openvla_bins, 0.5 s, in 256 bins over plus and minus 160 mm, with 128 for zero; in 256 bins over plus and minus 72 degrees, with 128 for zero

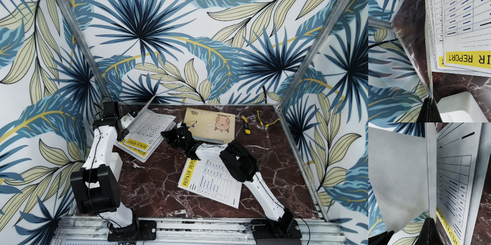R -119 62 986, -76 -29 58, 23 71 67, 1. L -322 40 869, -25 12 96, 69 72 9, 2. Camera 896, -1 -62 -79

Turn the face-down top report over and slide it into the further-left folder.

110 123 142 126 131 124 0 128 128 128 128 128 128 0
